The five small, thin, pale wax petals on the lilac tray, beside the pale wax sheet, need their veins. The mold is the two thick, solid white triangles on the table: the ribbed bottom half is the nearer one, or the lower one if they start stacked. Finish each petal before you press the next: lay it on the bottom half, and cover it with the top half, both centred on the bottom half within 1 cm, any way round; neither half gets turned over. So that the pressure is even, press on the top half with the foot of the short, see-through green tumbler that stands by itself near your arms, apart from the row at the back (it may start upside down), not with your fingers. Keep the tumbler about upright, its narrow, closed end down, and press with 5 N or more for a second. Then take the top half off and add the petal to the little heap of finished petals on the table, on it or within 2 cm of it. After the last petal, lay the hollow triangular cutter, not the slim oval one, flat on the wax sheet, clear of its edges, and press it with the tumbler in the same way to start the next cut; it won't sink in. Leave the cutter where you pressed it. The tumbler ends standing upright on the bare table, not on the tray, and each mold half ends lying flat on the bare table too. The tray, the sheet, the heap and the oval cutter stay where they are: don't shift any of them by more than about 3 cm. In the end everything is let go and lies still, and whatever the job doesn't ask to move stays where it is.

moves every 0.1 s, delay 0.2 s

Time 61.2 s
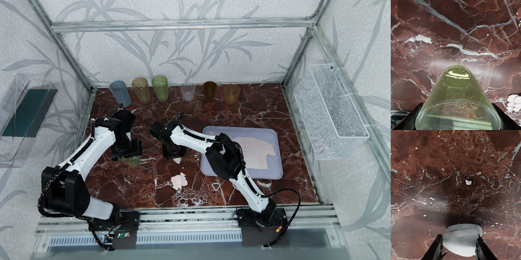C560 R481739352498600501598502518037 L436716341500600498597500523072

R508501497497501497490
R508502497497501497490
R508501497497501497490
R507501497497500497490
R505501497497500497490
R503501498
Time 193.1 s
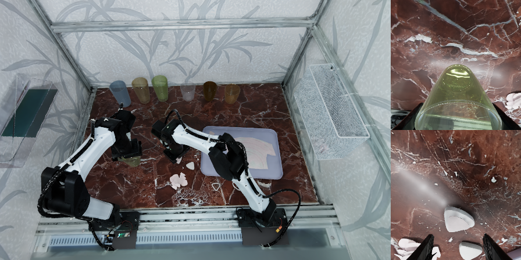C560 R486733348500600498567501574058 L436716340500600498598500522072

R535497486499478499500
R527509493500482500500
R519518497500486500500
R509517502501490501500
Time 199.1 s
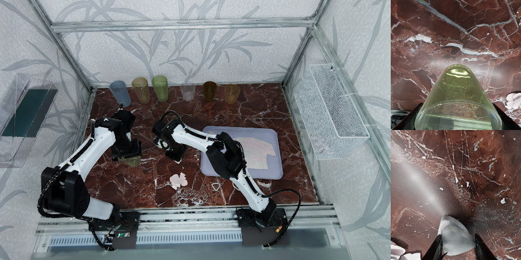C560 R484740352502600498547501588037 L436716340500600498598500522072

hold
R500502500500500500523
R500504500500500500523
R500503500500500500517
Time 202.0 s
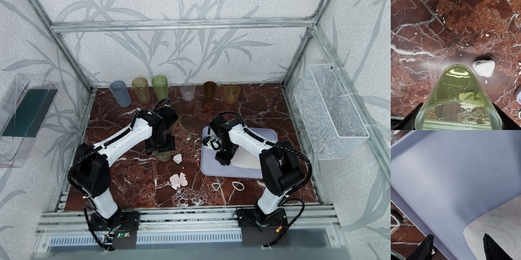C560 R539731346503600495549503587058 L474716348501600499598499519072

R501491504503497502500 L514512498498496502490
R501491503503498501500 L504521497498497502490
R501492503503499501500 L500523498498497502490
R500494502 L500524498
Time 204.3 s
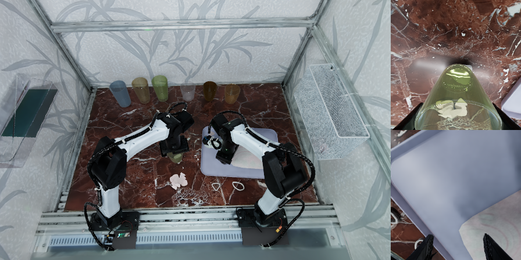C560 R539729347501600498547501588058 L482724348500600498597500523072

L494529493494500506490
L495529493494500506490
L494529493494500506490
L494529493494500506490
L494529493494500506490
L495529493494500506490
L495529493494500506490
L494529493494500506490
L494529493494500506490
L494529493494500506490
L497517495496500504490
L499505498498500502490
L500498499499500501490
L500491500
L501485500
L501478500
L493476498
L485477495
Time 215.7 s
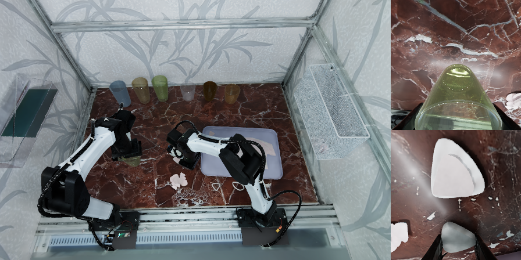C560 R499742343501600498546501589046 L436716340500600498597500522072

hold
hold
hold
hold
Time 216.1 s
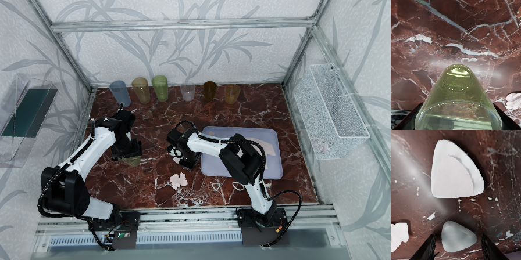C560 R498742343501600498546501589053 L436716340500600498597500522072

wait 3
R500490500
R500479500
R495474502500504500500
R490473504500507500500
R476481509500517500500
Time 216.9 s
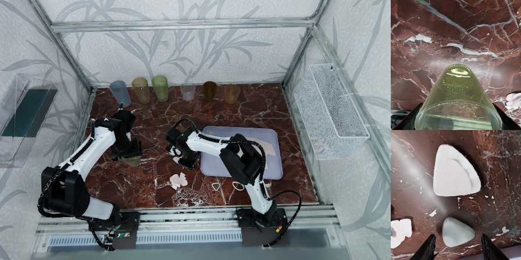C560 R497737344501600498547501588053 L436716340500600498597500522072

R465491513499526499500
R468506510498526498500
R477515503496523496500
R494518496496516496500
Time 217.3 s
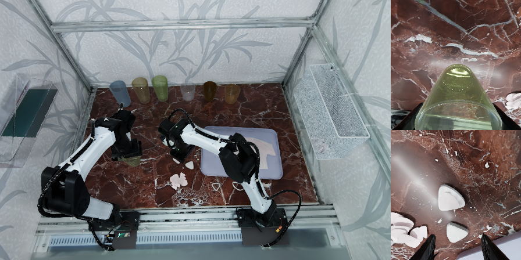C560 R485733351498600501563501578053 L436716340500600498597500522072

R499516497497510497500
R501511496498506498482
R501510497499504498482
R501509497499503499490
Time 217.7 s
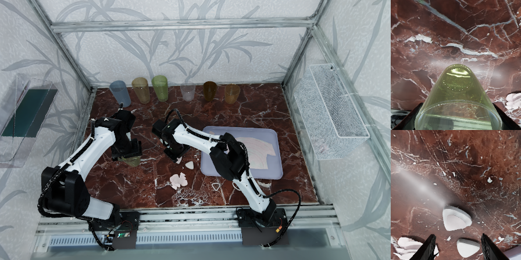C560 R484735350500600499570501571041 L436716340500600498597500522072

R501509497
R501509497
R501509497
R501511497
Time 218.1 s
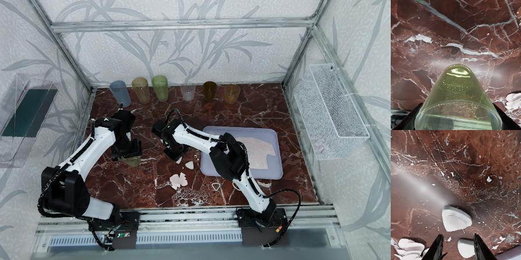C560 R485736350500600499572501570036 L436716340500600498597500522072

R500512498
R499510498
R499506500
R498503500
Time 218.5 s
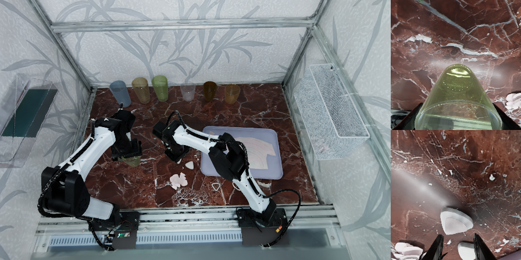C560 R485738350501600498572501569036 L436716340500600498597500522072

R499502500
hold
hold
hold
R500502499
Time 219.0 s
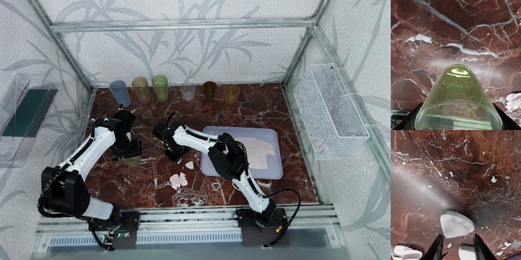C560 R485738350501600498572501569036 L436716340500600498597500522072

hold
hold
hold
hold
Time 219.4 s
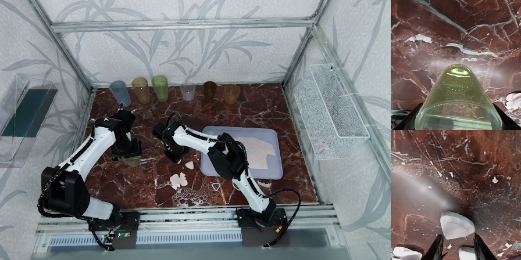C560 R485739350501600498572501569036 L436716340500600498597500522072

hold
R500502499
R499504499
R499505499
R499505500
R499506500
R499506501
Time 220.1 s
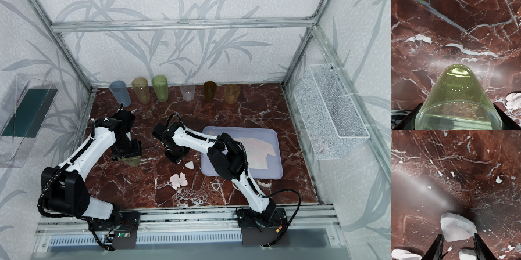C560 R485740349501600498572501570036 L436716340500600498597500522072

R499506501
R500505500
R500505500
R500505500
R500505500
R500505500
R500505500
R500505500
R500505500
R500505500
R500505500
R501505500
R501505500
R500505500499499499482 L490500498
R500505500499500499482 L481500496
R499493498499499500489 L467500493
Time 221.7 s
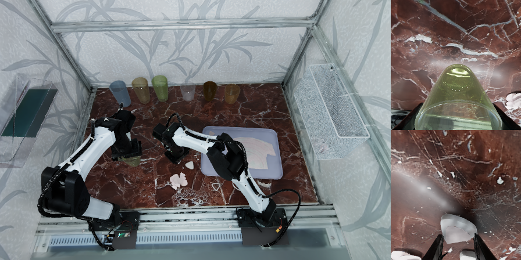C560 R485740350502600499572499569029 L436716340500600498597500523072

R498480497498499500493 L459500489
R498479498498499500493 L469499489
R497472492499497501493 L475499489500504500490
R499466486500495501490 L477500489500505500490
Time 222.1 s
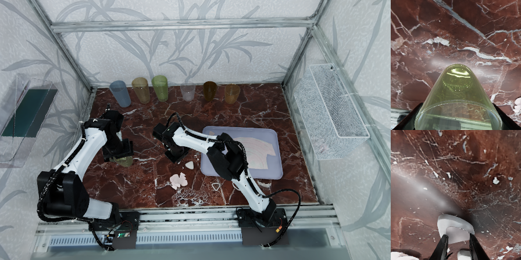C560 R485740350502600498572500569026 L424716340501600499596500528072

R501464472500490501490 L483501489499504501490
R501462462501487502490 L489501491499503501490
R502461463501486503490 L497501493499504501490
R499463463502485505490 L499501493499503500490
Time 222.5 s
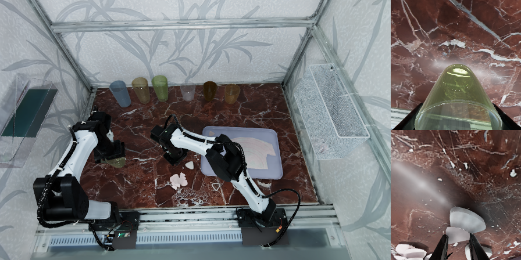C560 R485738341506600496566499575026 L419715339501600499597500526072

R499469467502486505490 L499501493
R501475469502487504490 L499501493
R498476480503490505490 L500500494
R496479486503492506490 L500500496
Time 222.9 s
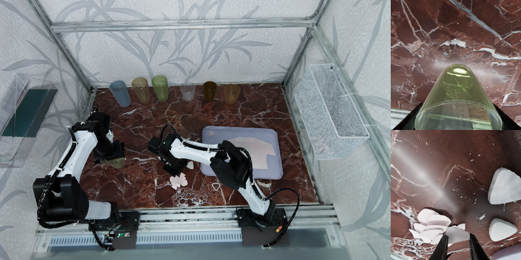C560 R486736330507600495557500582026 L419716338501600499597500524072

R496481491503493506490 L500500497
R497482491503493506490
R496484495503495506490
R495484498503496506490
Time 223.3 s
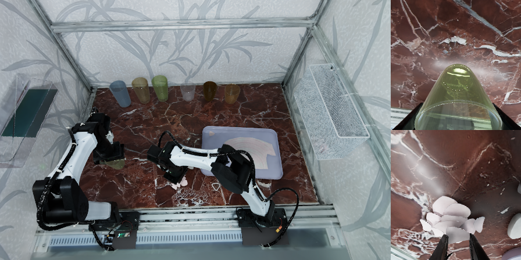C560 R486738325507600496552500586026 L419716337501600499597500523072

R494483502503497506490
R495486503503498506490
R495488503503498505490
R495491503502498505490
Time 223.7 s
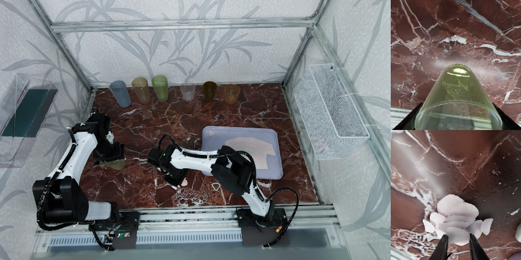C560 R486739323506600496550500586026 L419716337501600498597500523072

R495491503502498504490
R496491503502498504490
R496491503502498504490
R496490503502498504490
R496490502502498504490
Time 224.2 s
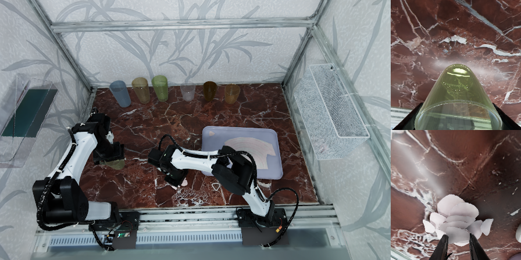C560 R486739323505600496550500586026 L419716337501600498597500523072

R496490503502498504490
R496491503502498503490
R497491502501498503490
R498491502
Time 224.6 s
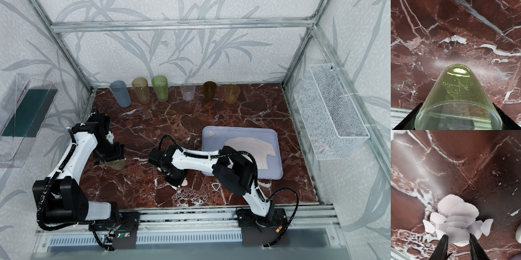C560 R486739323504600497549501587026 L419716337501600498597500523072

R499491501
R500492500
R501494500
R502496499
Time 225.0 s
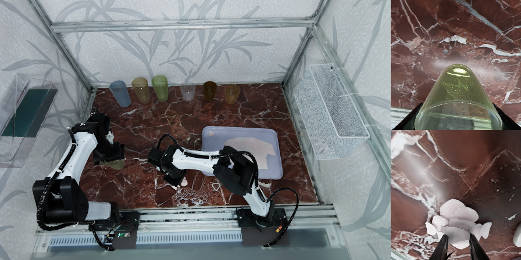C560 R485738324501600498548501588026 L419716337501600498597500523072

R502497499
R501498499
R501498500
hold
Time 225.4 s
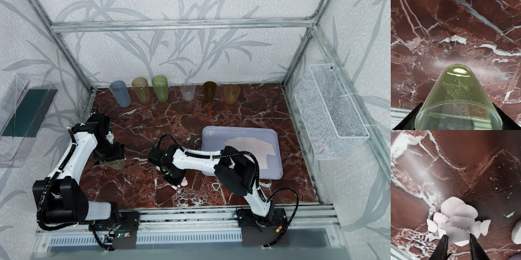C560 R485737324502600498548501588026 L419716337501600498597500523072

R498498501
R498498501
R498499501
hold
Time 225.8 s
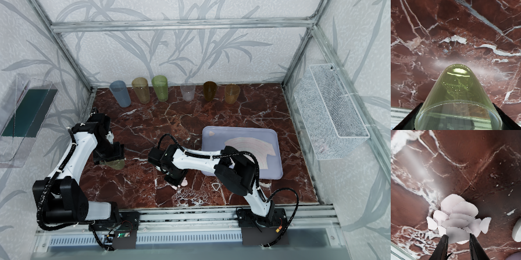C560 R485737324502600498548501588026 L419716337501600498597500523072

hold
hold
R499500500501500500514
R499500500501500500511
R500500500501501500507
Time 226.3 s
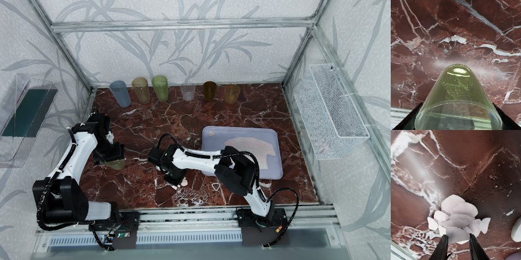C560 R485737324502600498548501588028 L419716337501600498597500523072

hold
hold
hold
R500496501
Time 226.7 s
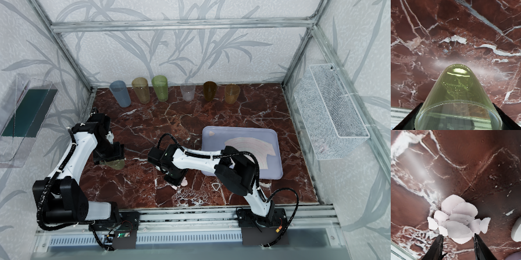C560 R485737324502600498548501588036 L419716337501600498597500523072

R500491501
R504488507500500500506
R509487513500500500506
R517490523
R525495533
R528498537
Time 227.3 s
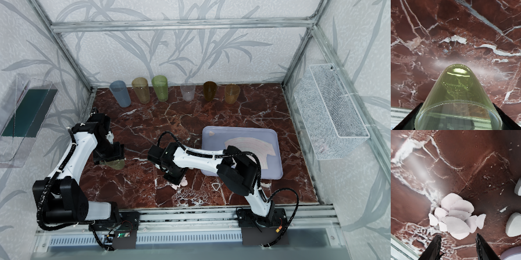C560 R487733328500600499549501587041 L419716337501600498597500523072

R529500537499497498500
R528501535499496498500
R526501533499495498500
R526501534499495498500
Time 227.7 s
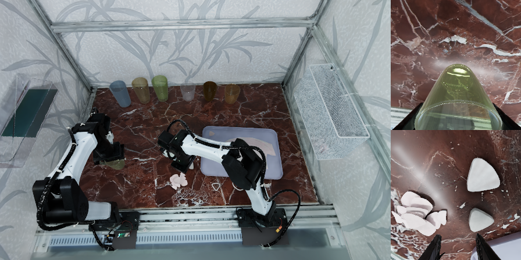C560 R494733340500600499551501586041 L419716337501600498597500523072

R525502535499495498500
R526504535499495498500
R527508534498495497500
R528512534497495496500
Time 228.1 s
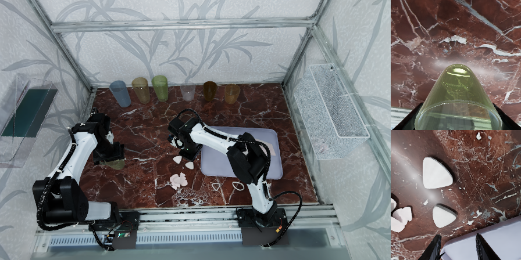C560 R501730352498600501551500586041 L419716337501600498597500523072

R528515533496496496500
R528515533496496496500
R529514532495496496500
R528514531495495496500
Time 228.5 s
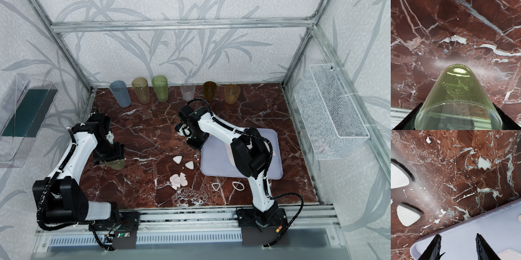C560 R509729365498600502551500586041 L419716337501600498597500523072

R528514531495495496500
R529516530495495496500
R528516529494496496500
R520516517494496496500
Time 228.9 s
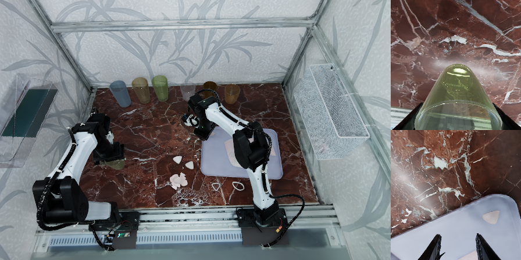C560 R516729378498600503551499586041 L419716337501600498597500523072

R517521512494496496500
R515525507494496496500
R512525506494496497500
R509529503494497497500
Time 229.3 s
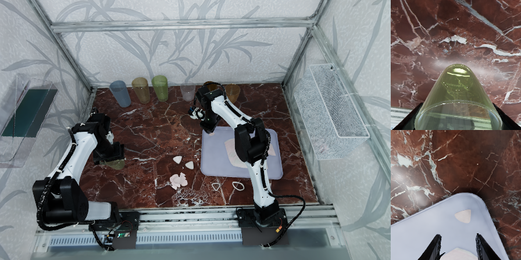C560 R521730385498600502550499587041 L419716337501600498597500523072

R508529500495498497500
R505529499496498498500
R504530498496498498500
R504531496495498498500
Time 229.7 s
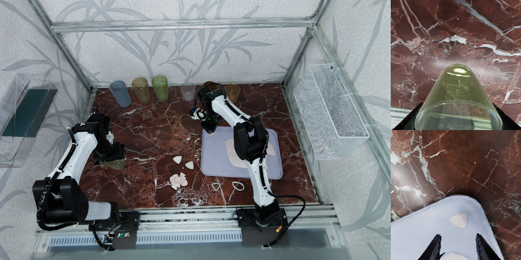C560 R523733387499600501549499587041 L419716337501600498597500523072

R504531496495499498500
R505532496495499497500
R505532495495499497500
R505531495495499497500
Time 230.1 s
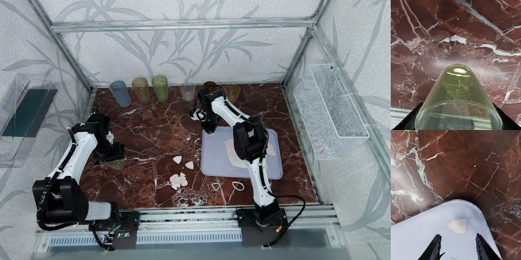C560 R522735387498600502549499587041 L419716337501600498597500523072

R505528495495499497500
R505525495495499497500
R505523494495499497500
R506523494495499497500
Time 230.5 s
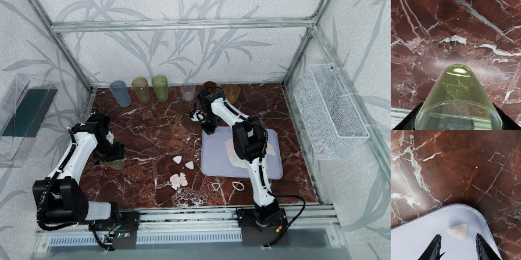C560 R522737388498600502549499587041 L419716337501600498597500523072

R506523494494499497500
R505520494495499497500
R504513496497499498500
R503504498
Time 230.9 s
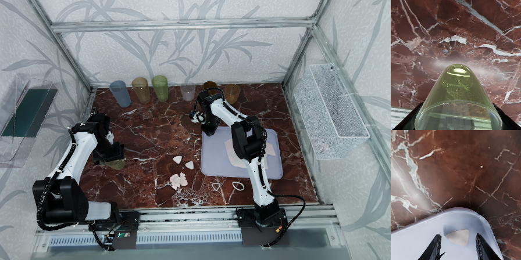C560 R523742386500600499548501588041 L419716337501600498597500523072

R503504498
R503504498
R503504498
R503504498
R503504498
R503504498
R503504498
R503504498
R503504498
R503504498499500499476
R503504498499500499476
R503504498499500500487
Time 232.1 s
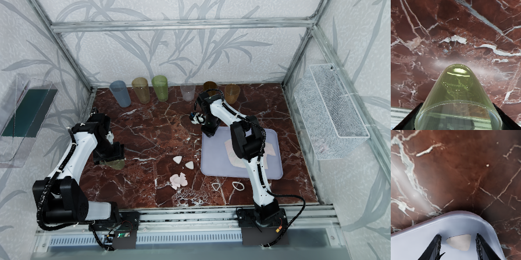C560 R523742386500600499547501588031 L419716337501600498597500523072

R503504498499500499492
R503504498499500499492
R503504498499500499492
R503504498
R502504498
R502504498
R503504498
R503492498
R502479498
R497472494498505500490
R491465491499509500490
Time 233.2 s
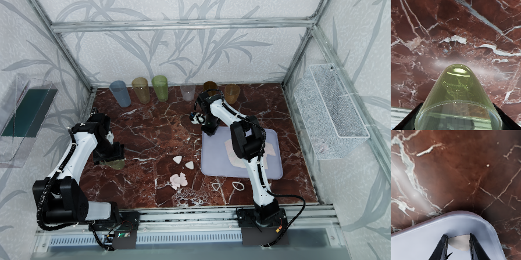C560 R523742386501600498547501588026 L419716337501600498597500523072

R475469482501521501490
R463474471501532501490
R451477463502539501490
R447477461503543502490
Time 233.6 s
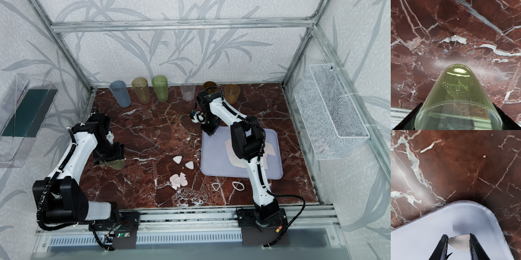C560 R520739382503600495559502581026 L419716337501600498597500523072

R449476464504547502490
R450479466504549503490
R451479468504550503490
R451479468504551503490
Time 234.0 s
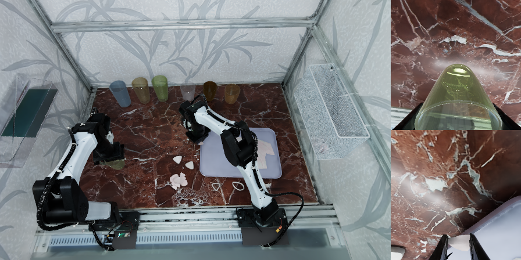C560 R504738367505600495587498550026 L419716337501600498597500523072

R450479467504551504490
R448479468504551504490
R457483475503543504490
R466489481502536503490
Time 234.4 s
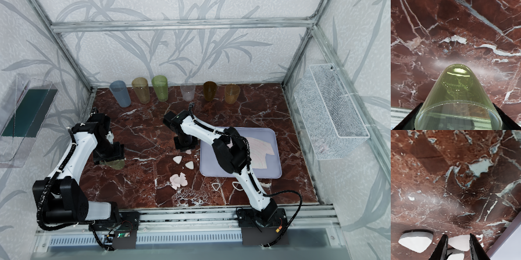C560 R492737357504600497599497514026 L419716337501600498597500523072

R481499489500525502490
R491505495500517501490
R495503499500510502490
R494501499500506502490
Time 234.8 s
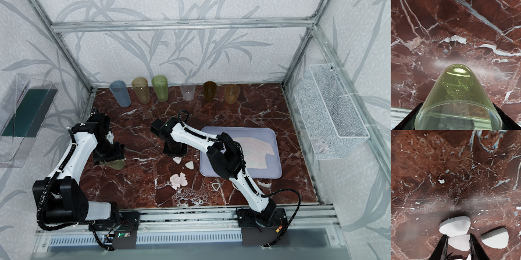C560 R485737351502600498599497488026 L419716337501600498597500523072

R494500499500504502490
R494499500501503503490
R494500500501502503490
R494500499500502502490
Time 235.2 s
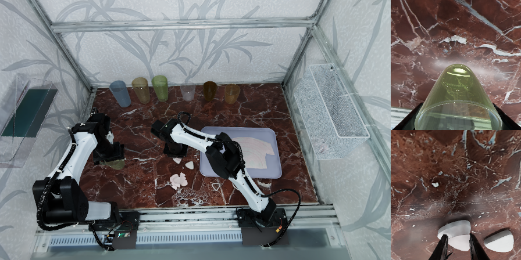C560 R485739351502600498599497485026 L419716337501600498597500523072

R493496500501502503490
R493494500501502503490
R493494500501502503490
R493494500501502503490
